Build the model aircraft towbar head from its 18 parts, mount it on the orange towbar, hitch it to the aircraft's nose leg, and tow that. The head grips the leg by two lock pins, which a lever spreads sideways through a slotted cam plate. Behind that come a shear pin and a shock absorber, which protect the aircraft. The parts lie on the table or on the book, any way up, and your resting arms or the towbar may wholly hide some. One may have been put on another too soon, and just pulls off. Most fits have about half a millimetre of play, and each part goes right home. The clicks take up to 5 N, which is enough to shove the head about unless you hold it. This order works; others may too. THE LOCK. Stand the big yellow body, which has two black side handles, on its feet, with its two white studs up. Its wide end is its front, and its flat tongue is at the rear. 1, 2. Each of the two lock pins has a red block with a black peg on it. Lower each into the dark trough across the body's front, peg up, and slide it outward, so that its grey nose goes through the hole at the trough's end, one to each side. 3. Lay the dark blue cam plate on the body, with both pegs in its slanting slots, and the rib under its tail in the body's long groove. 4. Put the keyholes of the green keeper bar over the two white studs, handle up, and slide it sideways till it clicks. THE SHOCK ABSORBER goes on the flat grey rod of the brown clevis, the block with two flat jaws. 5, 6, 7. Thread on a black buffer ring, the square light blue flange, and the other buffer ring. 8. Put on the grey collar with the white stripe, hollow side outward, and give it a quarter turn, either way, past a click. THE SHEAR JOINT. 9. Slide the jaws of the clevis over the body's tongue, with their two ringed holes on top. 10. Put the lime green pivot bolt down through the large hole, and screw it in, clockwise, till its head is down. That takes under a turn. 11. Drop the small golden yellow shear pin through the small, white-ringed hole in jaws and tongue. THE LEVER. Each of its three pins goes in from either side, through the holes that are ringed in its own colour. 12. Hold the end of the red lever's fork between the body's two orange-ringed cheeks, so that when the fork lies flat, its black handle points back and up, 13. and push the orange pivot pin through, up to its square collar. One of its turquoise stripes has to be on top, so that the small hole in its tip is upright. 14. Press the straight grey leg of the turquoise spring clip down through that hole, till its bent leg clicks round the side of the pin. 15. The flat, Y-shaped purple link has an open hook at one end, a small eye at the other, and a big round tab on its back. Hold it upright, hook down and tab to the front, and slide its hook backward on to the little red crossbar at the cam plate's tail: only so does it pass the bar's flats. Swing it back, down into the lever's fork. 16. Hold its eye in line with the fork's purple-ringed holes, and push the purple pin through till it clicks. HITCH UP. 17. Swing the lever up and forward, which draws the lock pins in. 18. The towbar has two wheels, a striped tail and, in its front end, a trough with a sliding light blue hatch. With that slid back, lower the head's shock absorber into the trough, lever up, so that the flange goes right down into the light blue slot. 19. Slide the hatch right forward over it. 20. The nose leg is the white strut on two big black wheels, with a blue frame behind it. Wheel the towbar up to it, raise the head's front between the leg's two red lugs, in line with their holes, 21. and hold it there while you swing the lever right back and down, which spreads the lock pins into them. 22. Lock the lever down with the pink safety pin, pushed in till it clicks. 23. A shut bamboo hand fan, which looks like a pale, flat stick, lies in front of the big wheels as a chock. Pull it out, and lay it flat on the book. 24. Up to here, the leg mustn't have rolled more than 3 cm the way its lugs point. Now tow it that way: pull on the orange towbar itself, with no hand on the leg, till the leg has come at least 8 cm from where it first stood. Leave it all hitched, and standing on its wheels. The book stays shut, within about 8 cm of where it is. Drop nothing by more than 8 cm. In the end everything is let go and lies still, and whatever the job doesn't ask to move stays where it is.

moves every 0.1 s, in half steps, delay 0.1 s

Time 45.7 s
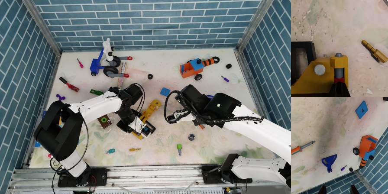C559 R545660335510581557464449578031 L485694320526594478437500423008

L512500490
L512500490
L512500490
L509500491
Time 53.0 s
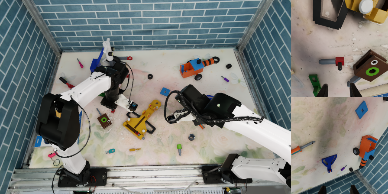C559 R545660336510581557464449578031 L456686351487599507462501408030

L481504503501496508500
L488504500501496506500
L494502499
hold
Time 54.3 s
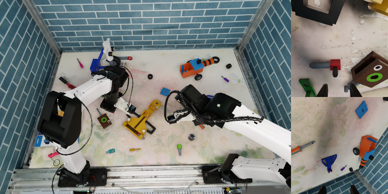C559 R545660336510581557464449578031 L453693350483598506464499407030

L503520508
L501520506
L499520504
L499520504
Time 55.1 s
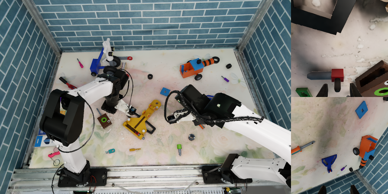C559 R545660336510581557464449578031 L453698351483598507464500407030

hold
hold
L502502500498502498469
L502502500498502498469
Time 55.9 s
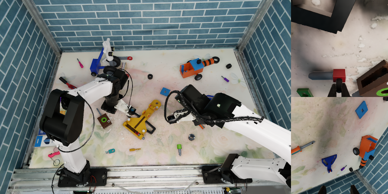C559 R545660336510581557464449578031 L453698351484598507463500407008

L502500498
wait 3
L506474499
L508448499
L519412493501488496493
L528380488505476495493
L536386475507462493493
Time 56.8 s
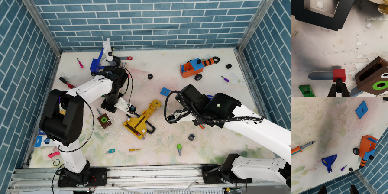C559 R545660336510581557464449578031 L455691352485599505467500406008

L540404457507454493493
L540436447503448494493
L539456449503444494493
L539464455505440493493
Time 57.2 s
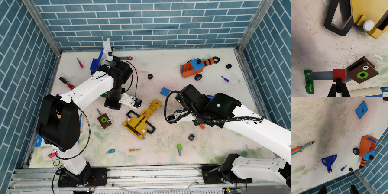C559 R545660336510581557464449578031 L462683346488599503487502401008

L540466461507438491493
L540468461509438491493
L540472461507438491493
L538476457507440493493
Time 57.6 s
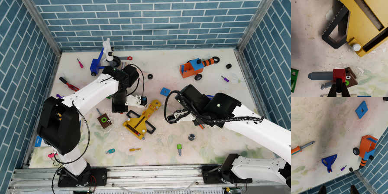C559 R545660336510581557464449578031 L468681340491600502514503401008

L535478454505438493493
L533480454505438495493
L530480456505438495493
L530480456503438494492
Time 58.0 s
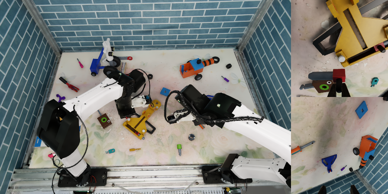C559 R545660336510581557464449578031 L475681333494600499543502410008

L529482454503438494492
L529482454503438496493
L527484453503440496492
L522496461502446498492
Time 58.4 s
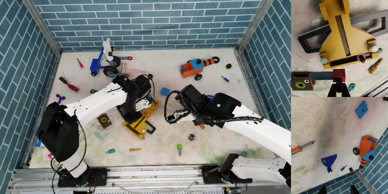C559 R545660336510581557464449578031 L480681327496600497563500423008

L514506470504456499492
L511508481506466499493
L511506493508478497493
L510502501511486495493
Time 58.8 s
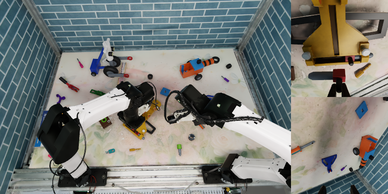C559 R545660336510581557464449578031 L481685322495600493576499435008

L507500505511492495493
L505500505510496497493
L507500505510498497493
L505500507510498497492
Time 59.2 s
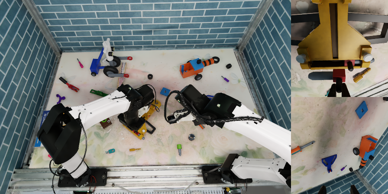C559 R545660336510581557464449578031 L481688322496600493578499438008

L505500505510500497492
L505494505510500497492
L505488507510500497492
L507484507508500497492
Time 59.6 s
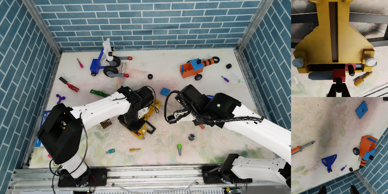C559 R545660336510581557464449578031 L481690322497600494578499438008

L505484507508500499492
L505484505508500499492
L503484505508500499492
L503486506508500499492
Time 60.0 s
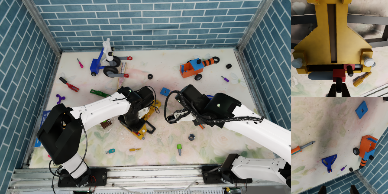C559 R545660336510581557464449578031 L482689321498600495578498438008

L501490508
L499496508
L499498506
L501498504
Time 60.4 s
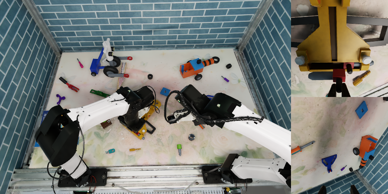C559 R545660336510581557464449578032 L481688322498600497578500438008

hold
hold
hold
hold
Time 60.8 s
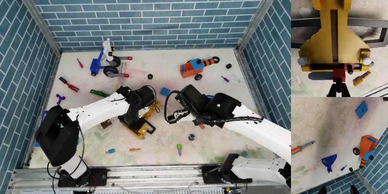C559 R545660336510581557464449578032 L482688322498600498578500438008

hold
L498504500
L498508502
L496510501
L497514504
L495518503
L496520501498500500492
L494520499
L493520495
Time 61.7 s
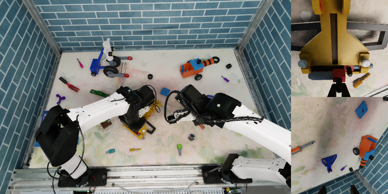C559 R545660336510581557464449578032 L483688323499600499578500438008

L491518495
L491518495
L493514495
L496510497
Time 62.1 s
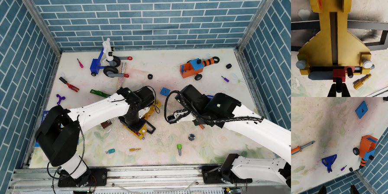C559 R545660336510581557464449578032 L482689323499600499578500438008

L498508500
L498506500
hold
hold
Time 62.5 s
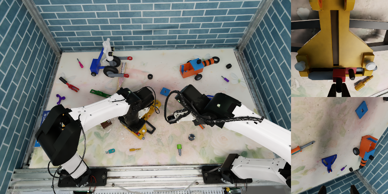C559 R545660336510581557464449578032 L481690323498600498578500438008

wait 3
L500500500498500500492
L500504500
L500508500
L500508498
L500508498
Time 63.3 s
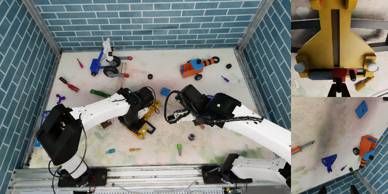C559 R545660336510581557464449578032 L481691323498600497578500438008

L495506489496500501492
L492504483495500503492
L489504480493500505492
L485504476491500507492
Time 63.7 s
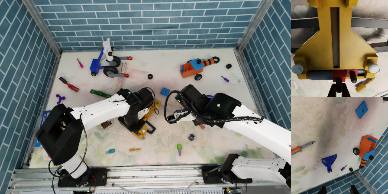C559 R545660336510581557464449578032 L481692322498600497578500438008

L485504480486500510492
L484504482484500514492
L490506486482500516492
L493506491482498516492
L495504491484498512492
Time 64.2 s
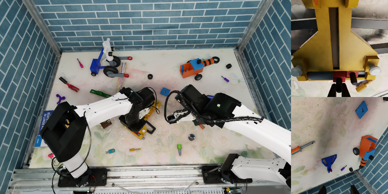C559 R545660336510581557464449578032 L481693323493599492578500437008

L497504495486498510493
L500502498487498508493
L502500500489498509492
L502498500491498505492
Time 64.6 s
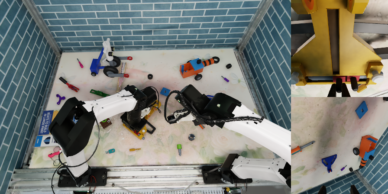C559 R545660336510581557464449578032 L481694323489598487578500438008

L500500498
hold
hold
hold
